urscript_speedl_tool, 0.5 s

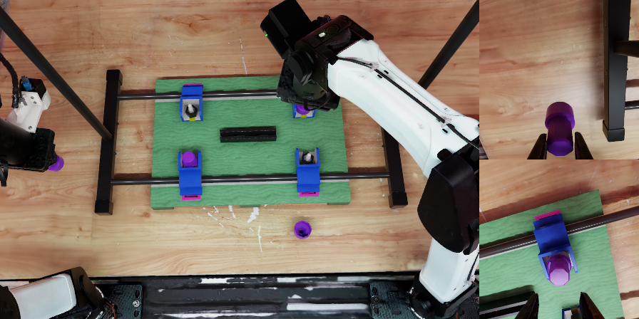R 100 726 367, 5 97 23, 97 1 -26, 38. L -368 722 251, 2 99 13, 99 0 -11, 21. Camera 846, -3 95 32, 100 3 0

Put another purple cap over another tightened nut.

speedl(in_tool([0.000, 0.000, 0.000, 0.00, 0.00, 0.00]), a=5) # right
rq_move(153) # right
speedl(in_tool([-0.048, 0.134, -0.108, 0.08, 0.31, 0.78]), a=5) # left
rq_move(229) # left
